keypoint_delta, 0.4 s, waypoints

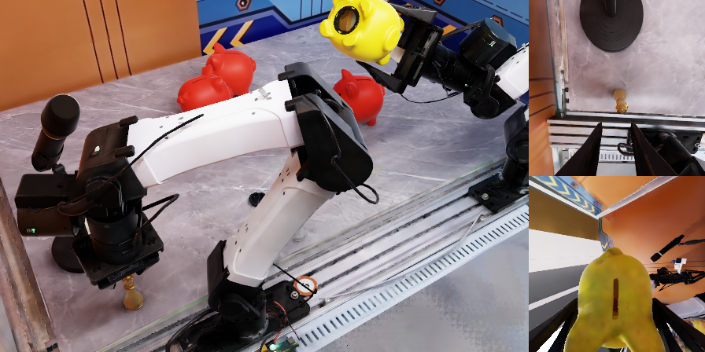R 181 405 802, -87 -48 -13, -40 83 -38, 94. L -204 615 486, -13 97 21, 82 -1 58, 39. Camera 712, 0 66 75, 100 0 0

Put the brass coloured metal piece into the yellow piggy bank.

R500500500483534484516466515 L500527518499499507491498502
